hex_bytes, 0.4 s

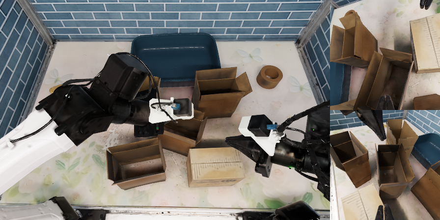R 147 473 172, -80 45 39, 42 -4 91, 0. L 4 469 234, 68 70 22, -1 31 -95, 0. Camera 715, -2 88 48, 100 2 0

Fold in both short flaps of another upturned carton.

8638DD8DA7827F888FFFF5D265C6478F6810AD9FFF
